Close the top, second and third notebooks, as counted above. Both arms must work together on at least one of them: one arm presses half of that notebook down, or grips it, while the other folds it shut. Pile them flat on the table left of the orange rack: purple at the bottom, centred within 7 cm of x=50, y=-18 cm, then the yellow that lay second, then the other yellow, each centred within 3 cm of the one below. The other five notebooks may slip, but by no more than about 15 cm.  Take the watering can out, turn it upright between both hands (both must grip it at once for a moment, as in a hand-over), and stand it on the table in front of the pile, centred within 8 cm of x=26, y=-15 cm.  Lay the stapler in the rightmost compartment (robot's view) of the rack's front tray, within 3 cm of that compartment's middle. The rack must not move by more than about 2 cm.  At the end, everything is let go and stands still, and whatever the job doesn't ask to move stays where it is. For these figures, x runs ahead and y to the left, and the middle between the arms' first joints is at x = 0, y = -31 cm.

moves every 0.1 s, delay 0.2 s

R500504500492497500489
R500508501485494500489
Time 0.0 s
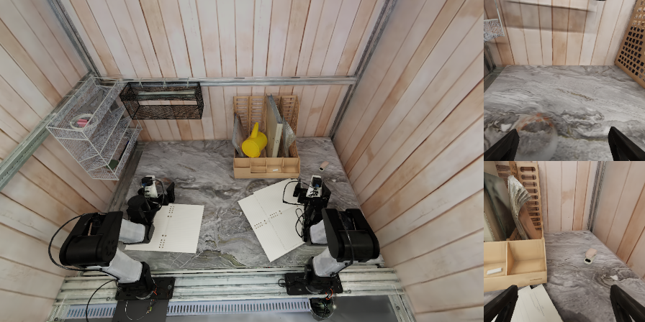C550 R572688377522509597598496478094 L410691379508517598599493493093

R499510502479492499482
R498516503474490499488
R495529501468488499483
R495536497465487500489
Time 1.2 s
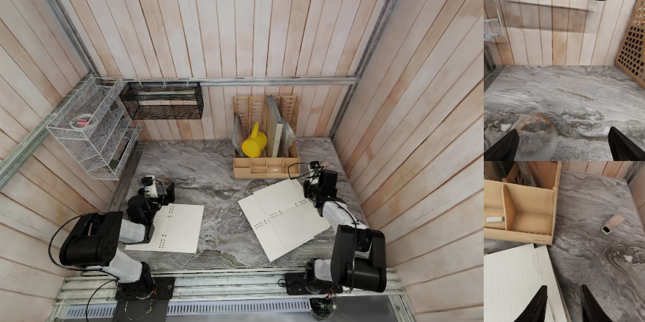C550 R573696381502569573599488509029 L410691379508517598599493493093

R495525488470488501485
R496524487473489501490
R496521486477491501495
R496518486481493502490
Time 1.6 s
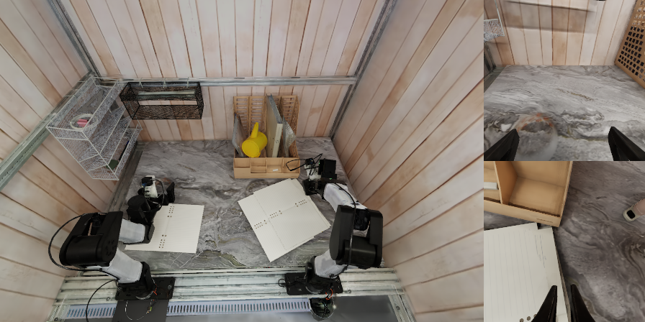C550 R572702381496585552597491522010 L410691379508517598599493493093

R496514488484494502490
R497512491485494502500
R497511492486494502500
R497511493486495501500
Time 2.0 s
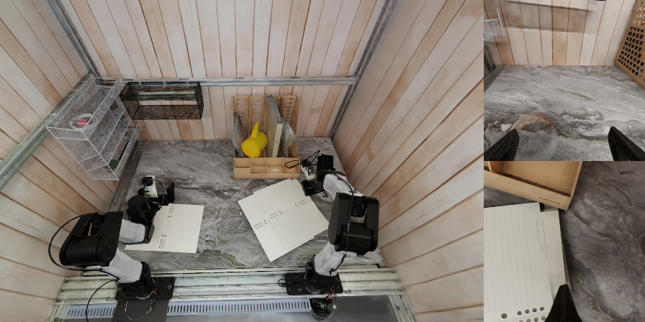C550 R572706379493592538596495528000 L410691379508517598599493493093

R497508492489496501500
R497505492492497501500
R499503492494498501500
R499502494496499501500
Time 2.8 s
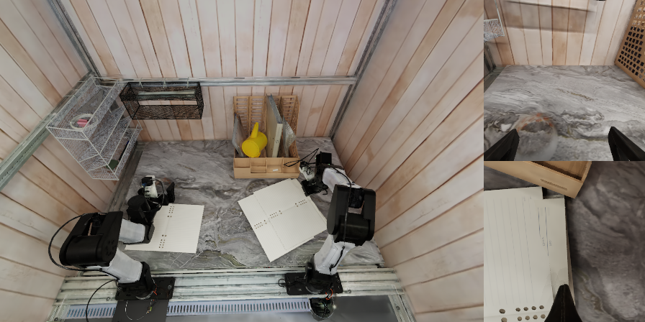C550 R572709379492596528595499533000 L410691379508517598599493493093

R498501498
hold
hold
hold
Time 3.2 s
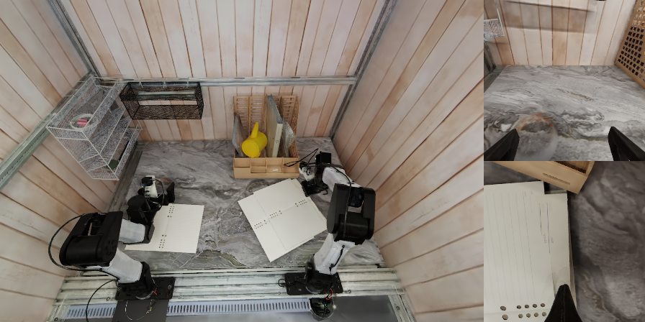C550 R572709377491596526594500533000 L410691379508517598599493493093

hold
R499502501
R499505501
R499508500
R499508500
R499511499
R499513497
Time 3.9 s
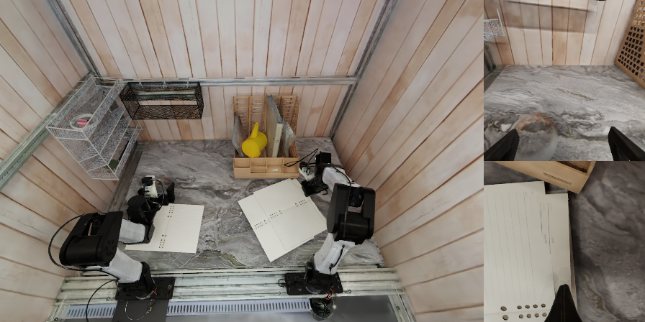C550 R572709378491596526594500533000 L410691379508517598599493493093

R499515496
R499513497
R499512498
R499512499
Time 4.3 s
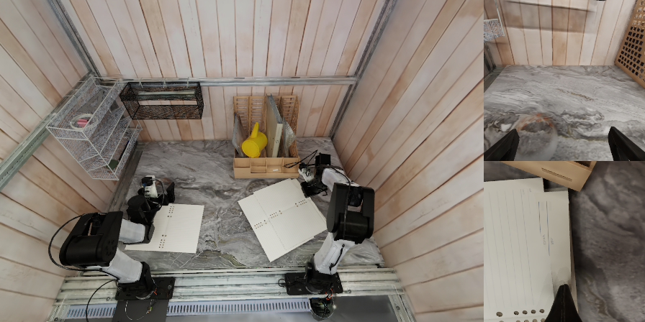C550 R572712377491596526594500533000 L410691379508517598599493493093

R499514498
R499515498
R499515498
R500514498
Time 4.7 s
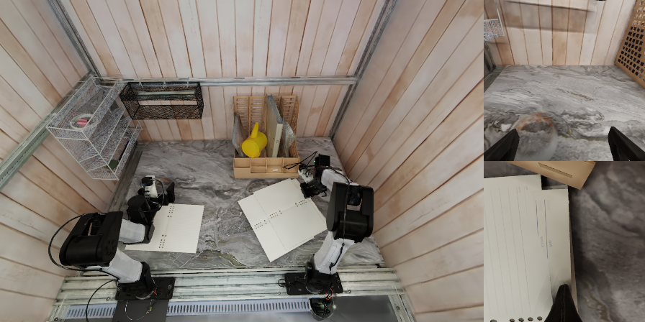C550 R572714378491596526594500533000 L410691379508517598599493493093

R500514498
R499514498
R499516498
R499517497
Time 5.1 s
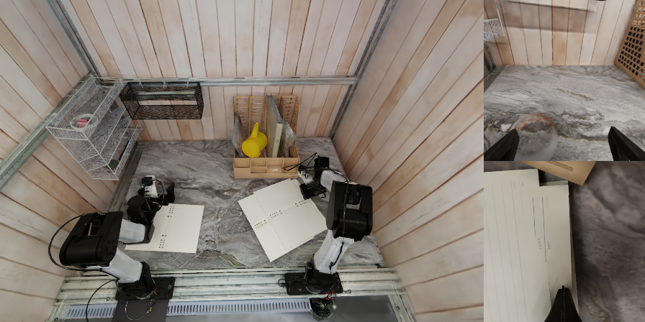C550 R572716378491596526594500533000 L410691379508517598599493493093

R500518497
R500500500
hold
R500500500
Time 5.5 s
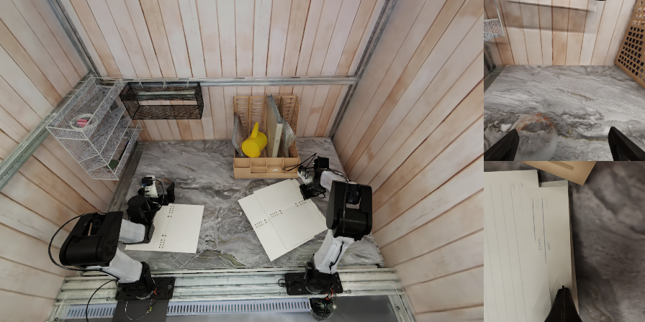C550 R572717378491596527594500533000 L410691379508517598599493493093

R500501499
R500502498
R500502498
R497503496
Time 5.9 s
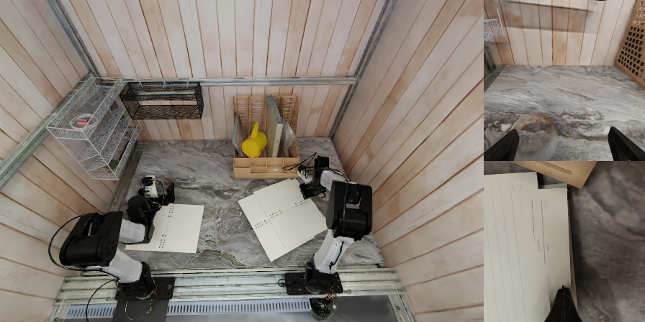C550 R572716378491596527594500533000 L410691379508517598599493493093

R494504493
R492505491
R489505488
R484503486
R477503483
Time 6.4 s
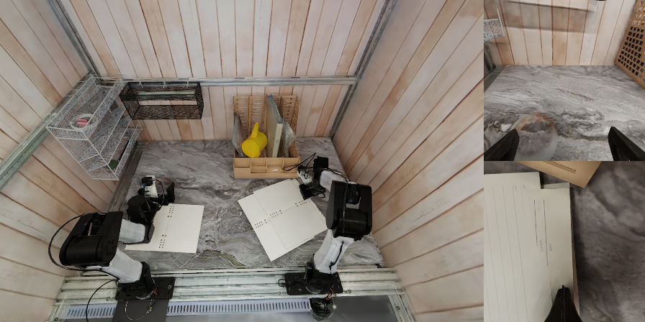C550 R571716378491596527594499534000 L410691379508517598599493493093

R473503481
R472503479
R473504477497502501500
R474504476496502501500
